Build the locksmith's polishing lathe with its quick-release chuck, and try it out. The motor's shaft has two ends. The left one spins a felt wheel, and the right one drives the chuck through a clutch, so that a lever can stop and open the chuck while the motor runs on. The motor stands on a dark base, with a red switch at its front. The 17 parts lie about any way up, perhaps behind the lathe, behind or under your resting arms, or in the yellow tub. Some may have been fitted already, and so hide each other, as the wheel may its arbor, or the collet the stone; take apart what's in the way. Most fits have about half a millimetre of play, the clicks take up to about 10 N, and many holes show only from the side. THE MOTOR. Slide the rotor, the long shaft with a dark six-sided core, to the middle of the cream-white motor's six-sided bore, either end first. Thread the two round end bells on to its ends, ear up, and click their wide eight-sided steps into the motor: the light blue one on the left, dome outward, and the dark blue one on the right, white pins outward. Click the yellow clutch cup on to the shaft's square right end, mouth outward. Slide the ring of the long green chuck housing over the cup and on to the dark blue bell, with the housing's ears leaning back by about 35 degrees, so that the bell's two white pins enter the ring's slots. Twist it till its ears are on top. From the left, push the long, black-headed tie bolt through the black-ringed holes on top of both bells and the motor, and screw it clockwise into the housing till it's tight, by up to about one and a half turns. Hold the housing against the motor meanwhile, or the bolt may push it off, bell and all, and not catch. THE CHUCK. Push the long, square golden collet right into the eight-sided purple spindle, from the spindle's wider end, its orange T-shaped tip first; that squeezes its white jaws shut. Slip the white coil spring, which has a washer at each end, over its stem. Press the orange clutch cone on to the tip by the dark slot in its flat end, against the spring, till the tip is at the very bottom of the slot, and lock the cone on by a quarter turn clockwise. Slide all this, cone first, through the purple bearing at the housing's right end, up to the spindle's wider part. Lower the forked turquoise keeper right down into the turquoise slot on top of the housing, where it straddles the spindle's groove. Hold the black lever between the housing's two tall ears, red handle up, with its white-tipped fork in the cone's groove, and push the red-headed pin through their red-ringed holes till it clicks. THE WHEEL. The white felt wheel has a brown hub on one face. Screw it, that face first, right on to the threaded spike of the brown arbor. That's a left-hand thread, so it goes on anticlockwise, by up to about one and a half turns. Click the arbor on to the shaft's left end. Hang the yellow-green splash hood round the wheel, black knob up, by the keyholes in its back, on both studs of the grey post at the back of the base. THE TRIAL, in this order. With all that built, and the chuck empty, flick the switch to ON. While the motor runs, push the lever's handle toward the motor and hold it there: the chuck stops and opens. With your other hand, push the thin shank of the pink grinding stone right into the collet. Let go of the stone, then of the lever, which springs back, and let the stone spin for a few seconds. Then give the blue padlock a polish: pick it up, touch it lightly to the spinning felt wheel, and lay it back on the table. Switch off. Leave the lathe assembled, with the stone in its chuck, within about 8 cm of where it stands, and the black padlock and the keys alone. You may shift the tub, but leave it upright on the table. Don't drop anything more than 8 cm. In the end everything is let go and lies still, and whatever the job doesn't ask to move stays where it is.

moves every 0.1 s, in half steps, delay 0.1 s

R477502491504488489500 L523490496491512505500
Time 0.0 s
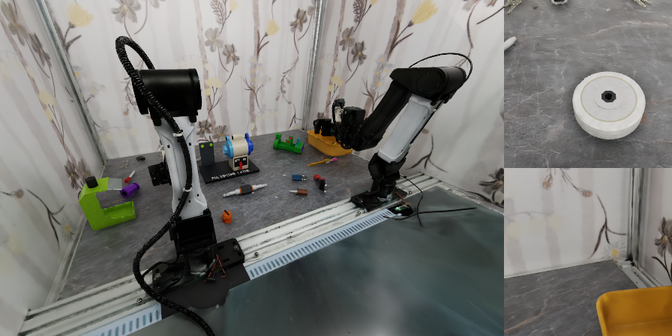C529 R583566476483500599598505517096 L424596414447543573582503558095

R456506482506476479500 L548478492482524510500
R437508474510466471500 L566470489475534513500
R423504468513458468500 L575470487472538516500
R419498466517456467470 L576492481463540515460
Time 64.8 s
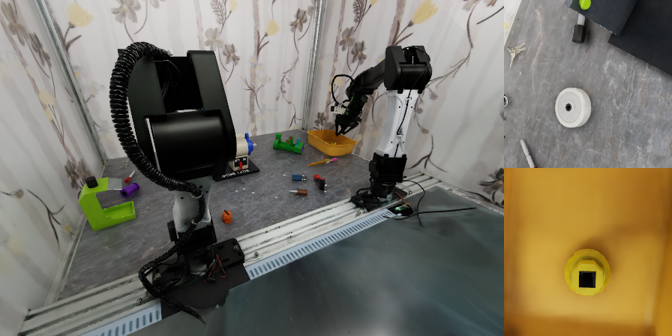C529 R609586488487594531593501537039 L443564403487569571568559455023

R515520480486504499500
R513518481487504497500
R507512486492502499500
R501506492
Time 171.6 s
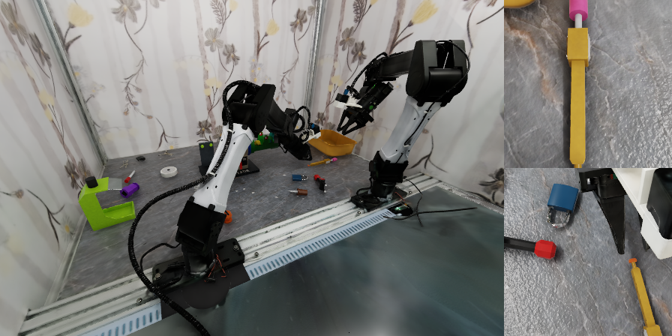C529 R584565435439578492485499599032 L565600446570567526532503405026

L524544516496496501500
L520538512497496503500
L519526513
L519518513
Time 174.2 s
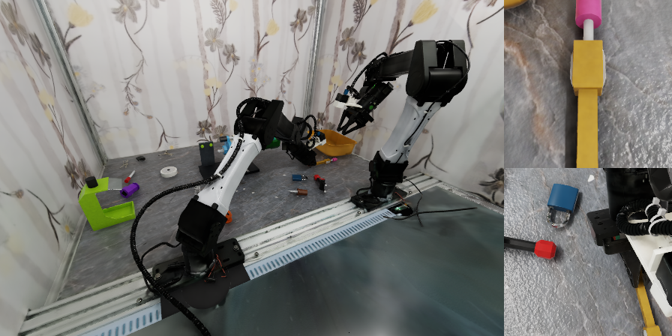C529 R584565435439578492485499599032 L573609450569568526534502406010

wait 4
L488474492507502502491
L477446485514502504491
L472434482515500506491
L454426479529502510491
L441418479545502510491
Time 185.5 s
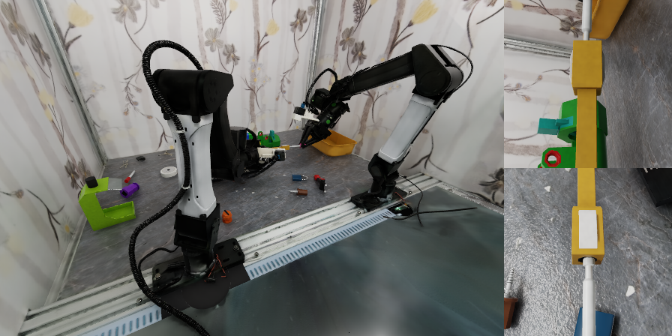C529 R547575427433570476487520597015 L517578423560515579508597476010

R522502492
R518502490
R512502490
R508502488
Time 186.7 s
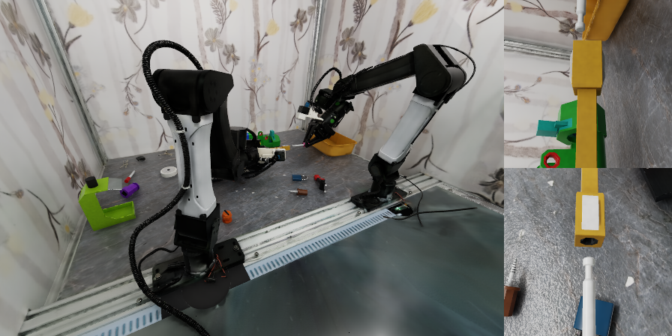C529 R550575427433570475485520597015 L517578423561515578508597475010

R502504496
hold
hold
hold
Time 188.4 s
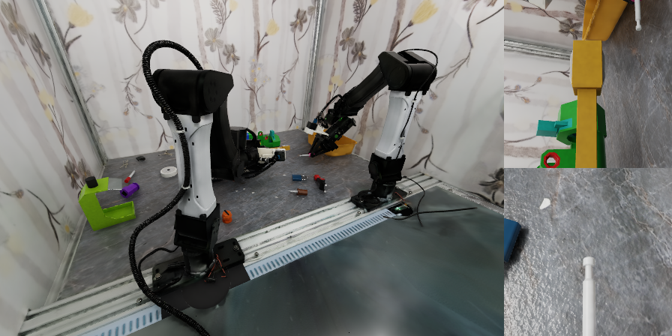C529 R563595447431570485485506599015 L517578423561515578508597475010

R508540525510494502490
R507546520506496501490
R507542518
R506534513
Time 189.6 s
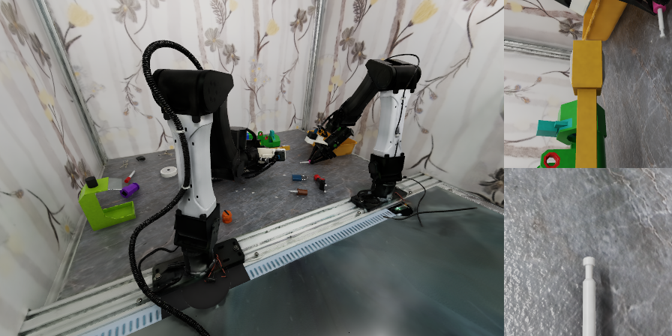C529 R565606452430570488482499598015 L517578423561515578508597475010

R502512499
R502512499
R502512499
R502510499
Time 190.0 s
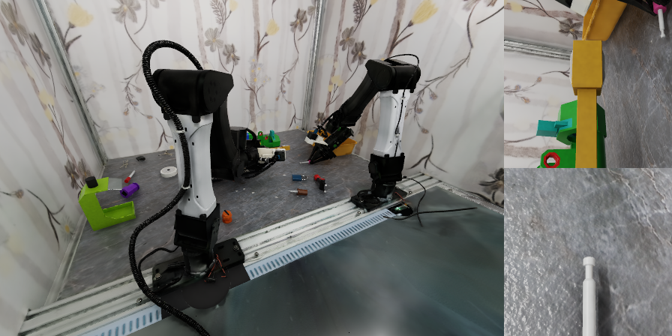C529 R565606452430570488482499598015 L517578423561515578508597475010

R502506499
hold
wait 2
R500500500500500500514
R500500500500500500511
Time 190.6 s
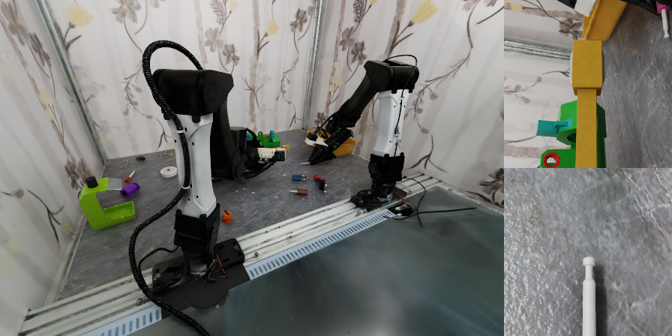C529 R565607452430570487482500598016 L517578423561515578508597475010

R500500500500500500509
hold
hold
hold
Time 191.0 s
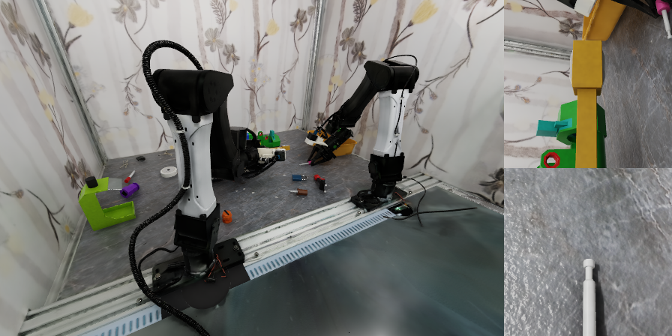C529 R565607452430570487482500598026 L517578423561515578508597475010

R519466497
R539432496496500498500
R514402476492500496500
R477380460489498496500
R444384432482496494500
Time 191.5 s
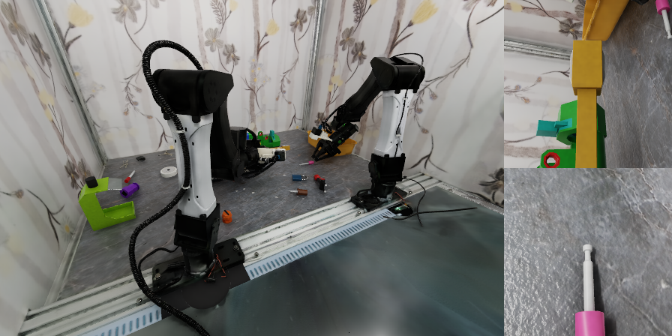C529 R568597452430570488483500599026 L517578423561515578508597475010

R433392423474500491500
R433398426470506489506
R434398430471508487506
R436398433471510487500
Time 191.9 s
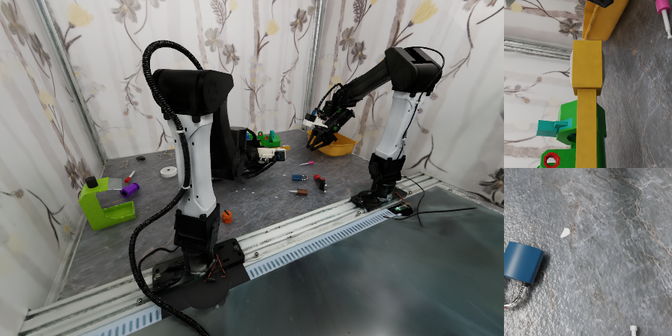C529 R556581440432570478479510597031 L517578423561515578508597475010

R438398435473512486500
R450428446478512487500
R462456461484512490500
R477480475489510491500
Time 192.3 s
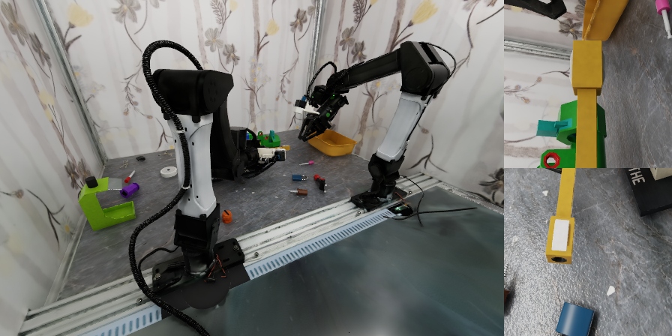C529 R546570431434569471481522596031 L517578423561515578508597475010

R480486485496508493500
R480486491501506494500
R481486495505504496500
R480486498506504498500
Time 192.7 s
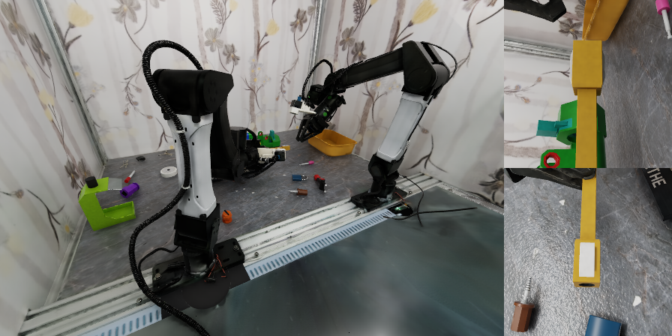C529 R544570428435569467484529594031 L517578423561515578508597475010

R482486500509504498500
R482486500509504498500
R487486503510502499500
R491486505512502498500
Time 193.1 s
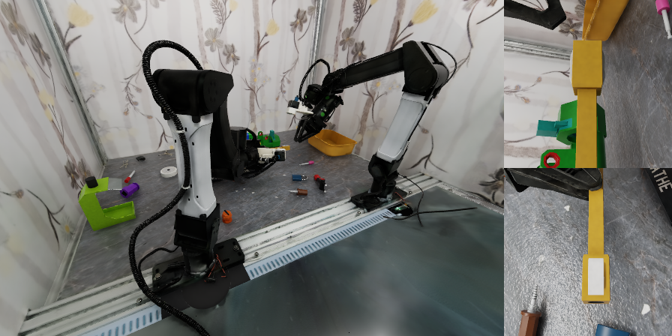C529 R541570426436569466485532594031 L517578423561515578508597475010

R494486508512502498500
R495486507513502500500
R495486509513502500500
R495486509513500500500
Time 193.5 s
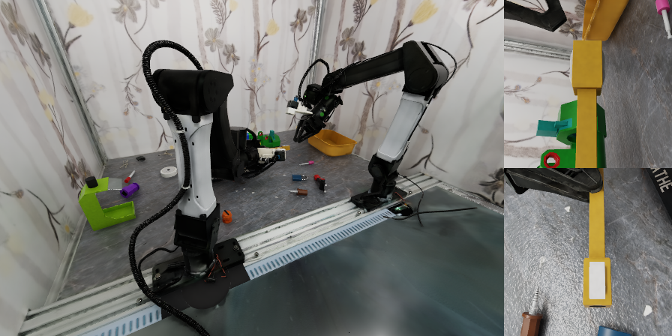C529 R541570426436569467486531594031 L517578423561515578508597475010

R496486508511500501500
R496488508508500501500
R497492505
R497494503
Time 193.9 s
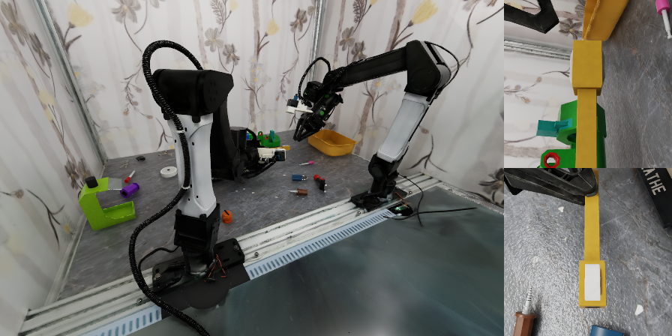C529 R541569427436571470486527595031 L517578423561515578508597475010

hold
hold
hold
hold
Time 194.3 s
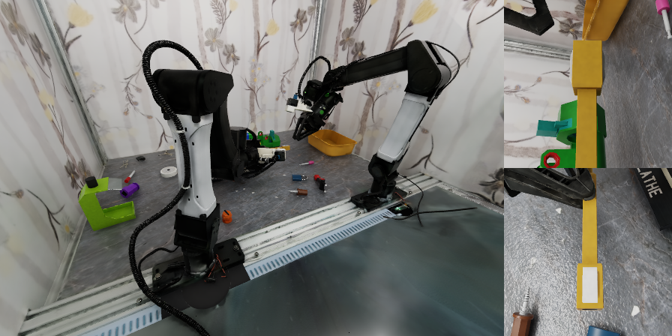C529 R540568427436571471486526595031 L517578423561515578508597475010

hold
R493510495498502510500
R486520493497504518500
R480532488495506525500
R476534484490506529500
R475520489492504525500
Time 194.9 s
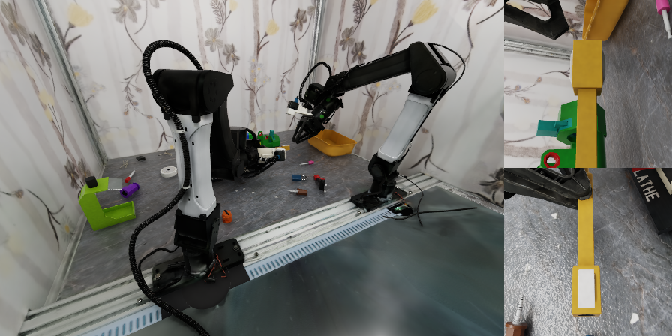C529 R539573426430567473487526596031 L517578423561515578508597475010

R471510490494502521500
R470504492497500515500
R474510488496498511500
R481512487495498507500
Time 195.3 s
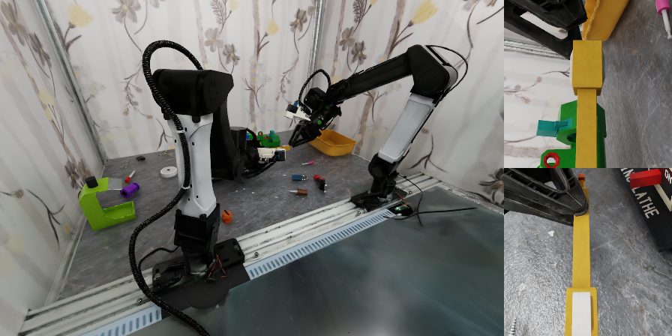C529 R535574426426562474487525596031 L517578423561515578508597475010

R485514489494498505500
R487518487493498504500
R488524486493498504500
R488528486493498501500
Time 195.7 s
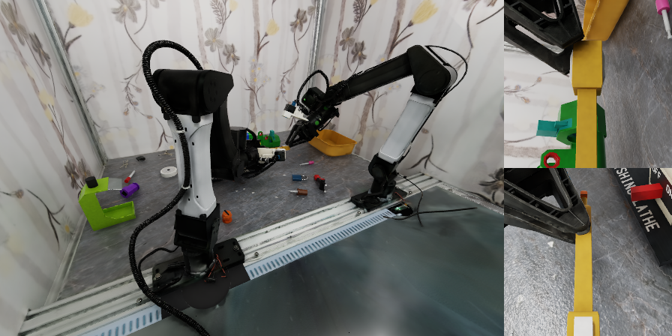C529 R533574426425561474486523596031 L517578423561515578508597475010

R493526488493500501500
R495522491493500501500
R501520492492500499500
R502518493493500498500
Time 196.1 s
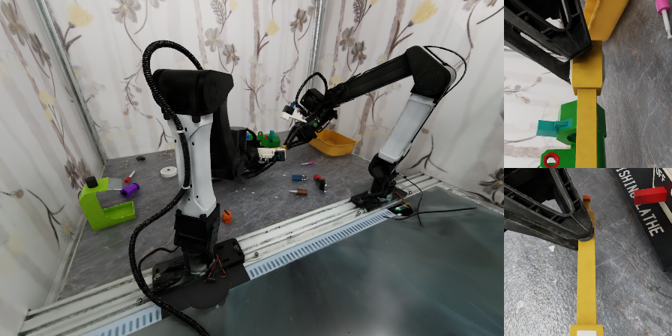C529 R532575425424560474486524596031 L517578423561515578508597475010

R502518493493498498500
R502518493493498498500
R504518492494498499500
R502512493
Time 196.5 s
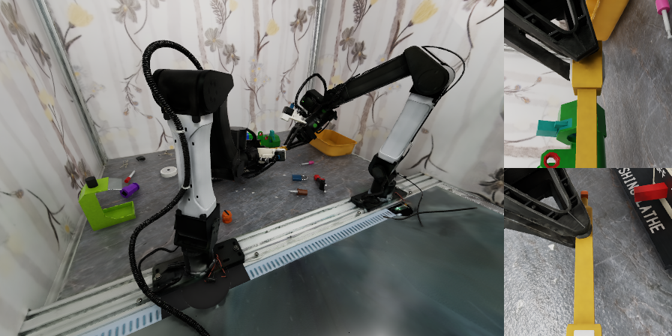C529 R532577424425560473486526596031 L517578423561515578508597475010

R501502494
R497496500
hold
hold
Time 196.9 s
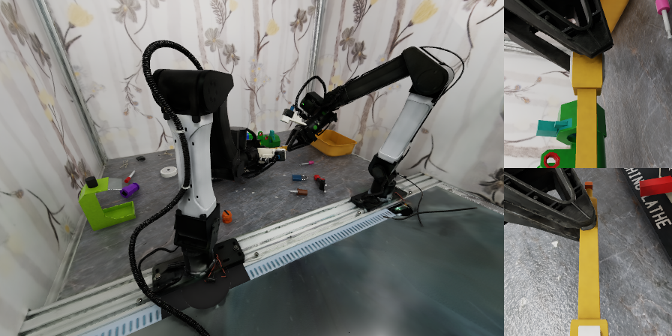C529 R532577424425559472486527595031 L517578423561515578508597475010

hold
hold
R500500500500500500469
R500500500500500500469
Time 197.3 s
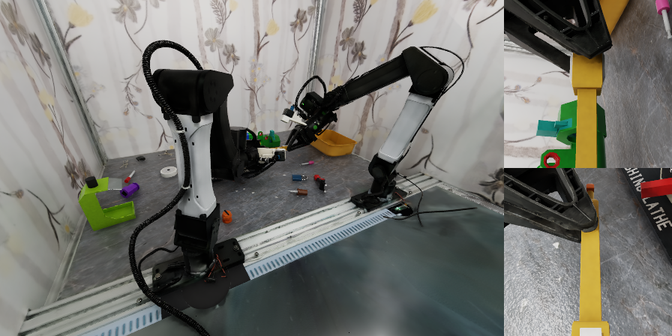C529 R532577424424559472486527595016 L517578423561515578508597475010

R500500500500500500485
R500500500500500500485
R500500500500500500485
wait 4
L498500501500498500514
L498500501500498500511
L498500501500498500509
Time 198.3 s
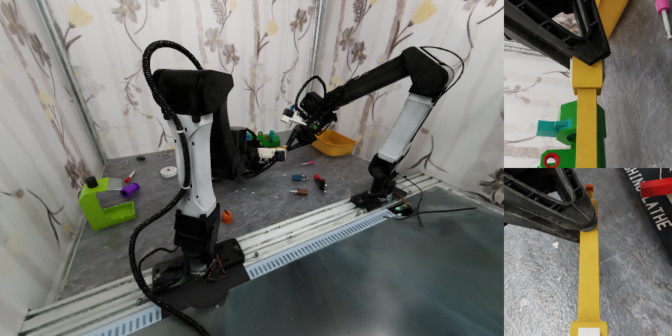C529 R532577424424559472486527595016 L517578423561515578508597475021

hold
hold
hold
R489492493493504504490 L479502478500502503500
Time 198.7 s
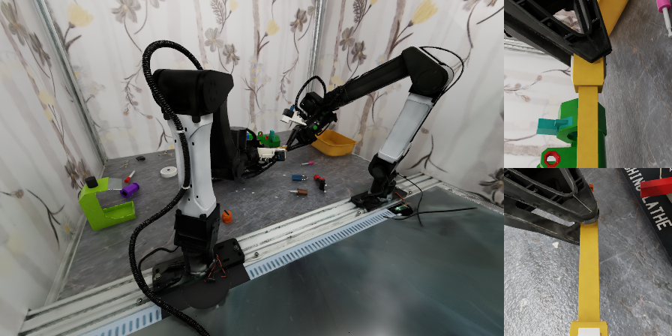C529 R532577424424559472486527595016 L517578423560515579508597475021

R480486485484510508490 L460502455499504506500
R471480480477514514490 L444504432501506510500
R476480484482510513490 L463500443501510507500
R469466484480514517490 L466516450501518517500
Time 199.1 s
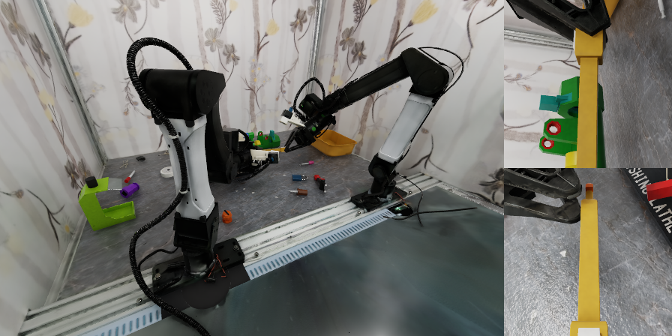C529 R530578421422555470490536593016 L508577417558515580506597477021

R462456482477516519490 L460540452501524526500
R465458480477516519490 L457548452499522530500
R463456484477516519490 L456548456493522526500
R461454488478518521490 L454546463488522523500
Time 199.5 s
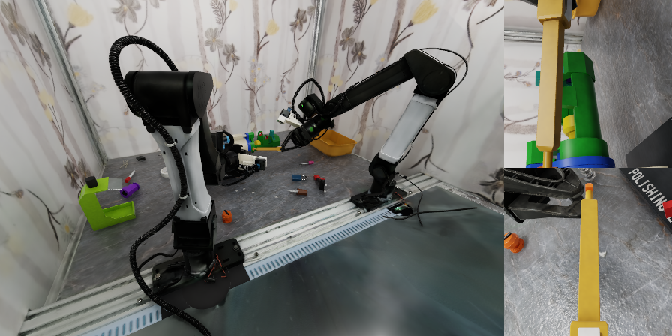C529 R525575418417547469494547588016 L499581414559521578494597479021

R459454485477518522490 L440550469483518520500
R470458492484514518490 L463540474485516513500
R466452494484516521490 L466530481480512507531
R461448494482520523490 L459526488473506499531
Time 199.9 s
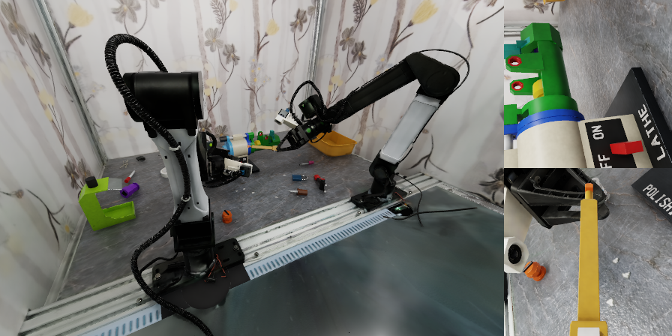C529 R521573415413539470497558582016 L488586413558531576485595473034

R461450488482520523490 L446522495471500496517
R454442492476524525490 L441522497464494491500
R446434495473532527490 L445526494456490487500
R442430493469536531490 L445528491449486483500
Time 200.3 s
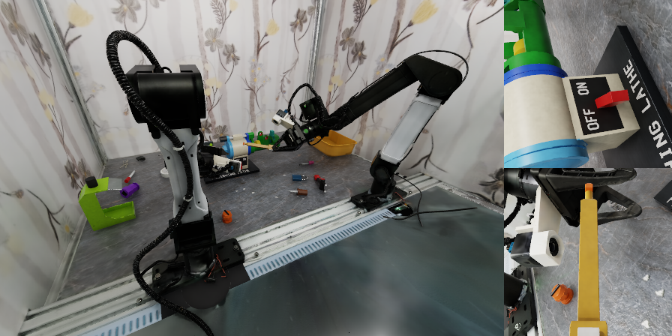C529 R516570409409528469498569572016 L476586417551539577488592462051

R440432493466538531490 L447532490445482478500
R439432502463542534490 L452536486444478476500
R439426504461544535490 L453536482441476476500
R440420506460544536490 L455532480441472476500
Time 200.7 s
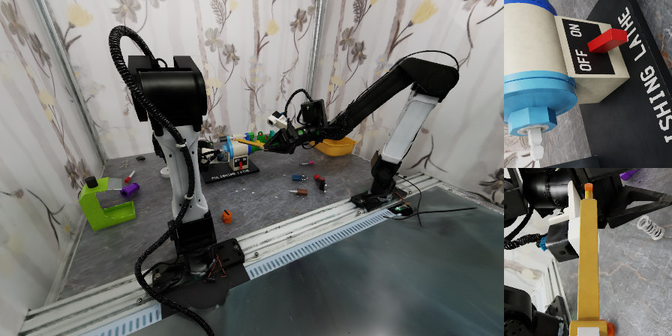C529 R508567403404517476500582557016 L465587419545550574498583444051

R444416508461546538490 L454528479442470478500
R445414509460546539490 L455528475442468478500
R447412508458546540490 L457530471440466477500
R446406511456548542490 L460528468441464479500
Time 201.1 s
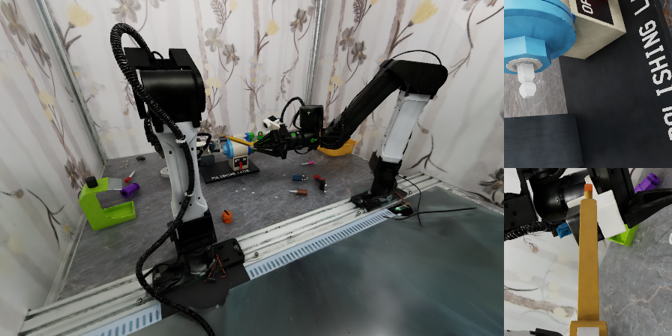C529 R500564397401507486501592539016 L456587420537563569512570429051

R445394512456548544490 L461524465441464479500
R445386515458548546490 L462522461442464481500
R448390515456550547490 L463520458442462481500
R468408524467542538490 L466520453443462482500
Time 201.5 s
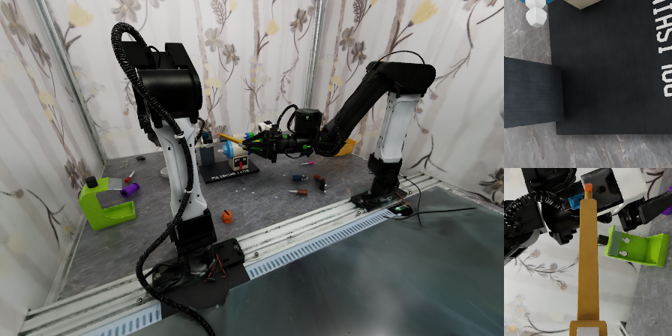C529 R493559393400498499497597523016 L448587419530573561526555421051

R487424532479532531490 L469518450443462482500
R502434540488526526490 L469514448443462485500
R503438534494520524490 L471512446443460485500
R502440527496518524490 L471510441443460488500
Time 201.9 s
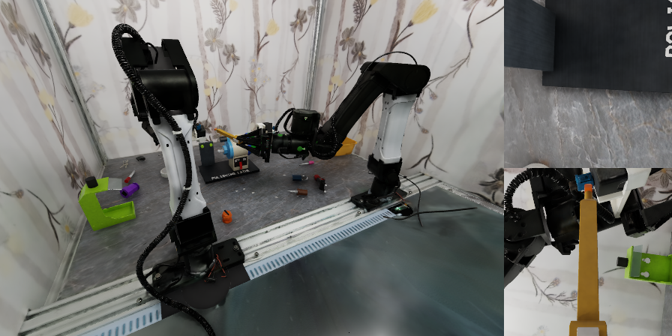C529 R490556393401493509494599513016 L440586417521585548544536418051

R501442526498516523490 L473508437443460488500
R501448520498512520490 L473506434443460491500
R500462513499508514490 L472504432444458492500
R502480509501504507490 L472502429445458494500
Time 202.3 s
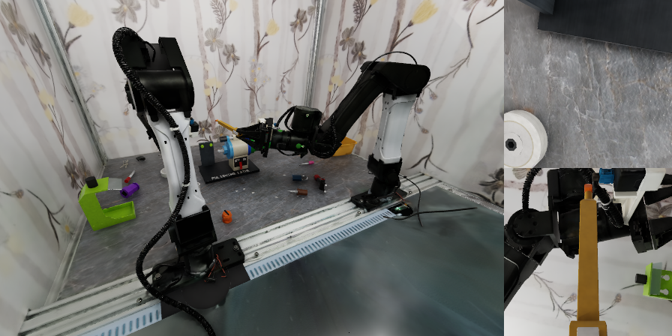C529 R489550396402484515486598512016 L433583413512593534559521422051

R501492504 L473500427444458495500
L471496425445458496500
L472494422445458499500
L470492421446458501500
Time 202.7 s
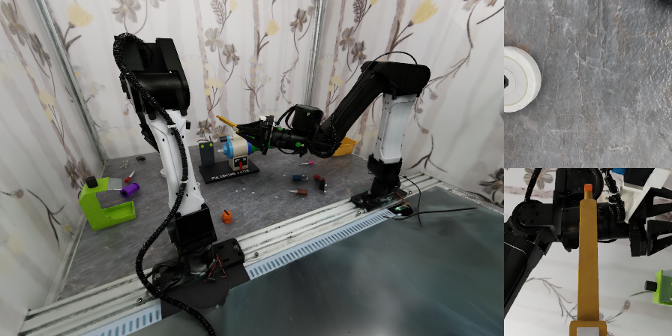C529 R490549396403483516485598512016 L425581409504598518573509432051

L469490419444458502500
L466490419446456504500
L465492417446456504500
L456494417448456507500
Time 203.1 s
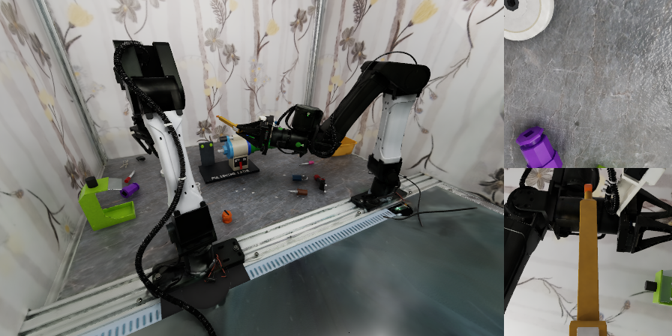C529 R490549396403483516485598512016 L416577404495600501585504447051

L449496420450456508500
L441512429457460507500
L439526439464464504500
L444534448470468502500
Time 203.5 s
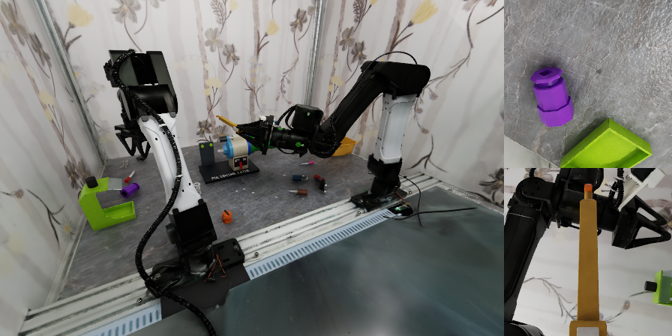C529 R490549396403483516485598513016 L404578399488598487593506464051

L468526456476478496500
L482526466482486494500
L494528471487492490500
L494532477491494489500
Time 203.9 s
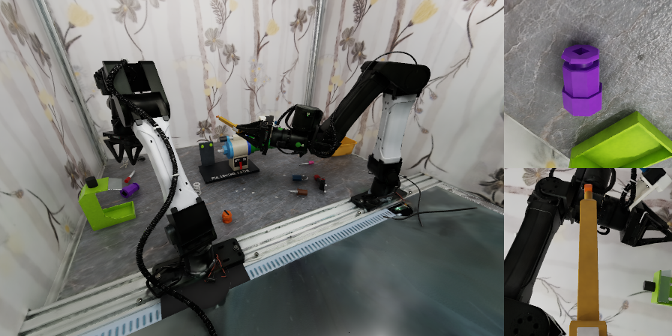C529 R490549396403483516485598513016 L397582397488598481596507472051

L493534480491494489500
L496532483493496488500
L502528483491498486500
L504524483493498488500
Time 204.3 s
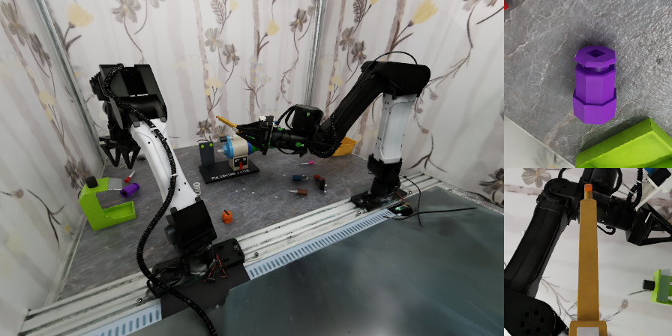C529 R490549396403483516485598513016 L394586397489598481597506475051

L506522485493498488500
L507522484494498487500
L507524484493498485500
L512520483493500485500
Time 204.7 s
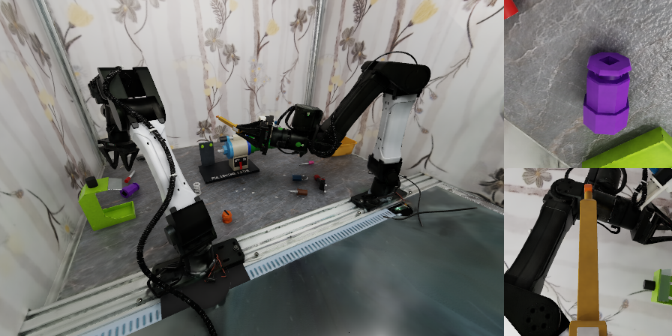C529 R490549396403483516485598513016 L392588397489598482597507476051

L514514483493500488500
L520510483493502488500
L522508482491502486500
L522508479491502486500
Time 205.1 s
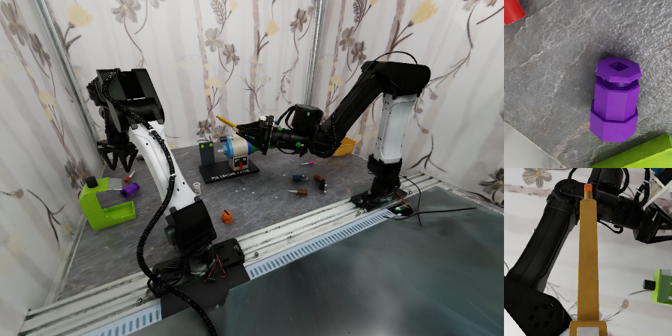C529 R490549396403483516485598513016 L390589398488598482597507477051

L523508478491500486500
L520508481491500486500
L517508483491500489500
L513508487494500492500
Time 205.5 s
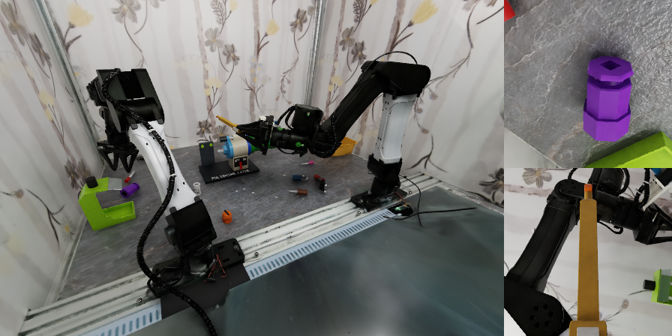C529 R490549396403483516485598513016 L392589396492598481597503476051

L506504492
L503500497
hold
hold
